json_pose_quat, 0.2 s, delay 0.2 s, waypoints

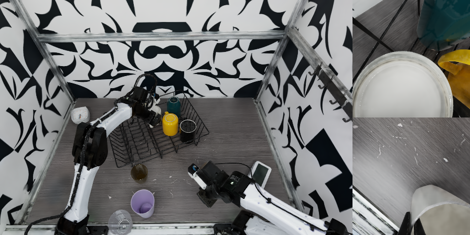R 136 -171 99, 25 22 -94, 70 -71 2, 8. L 543 63 74, 42 -33 -85, -61 -79 1, 95. Camera -121 -56 889, 63 -1 -78, -1 -100 0
{"right": {"position": [0.136, -0.171, 0.099], "rotation": [0.056, -0.912, -0.374, -0.161], "gripper": 0.008}, "left": {"position": [0.543, 0.063, 0.074], "rotation": [0.093, 0.910, -0.307, 0.261], "gripper": 0.095}}

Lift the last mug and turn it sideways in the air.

{"right": {"position": [0.135, -0.172, 0.133], "rotation": [0.058, -0.913, -0.371, -0.160], "gripper": 0.000}, "left": {"position": [0.551, 0.061, 0.131], "rotation": [0.094, 0.904, -0.307, 0.281], "gripper": 0.096}}
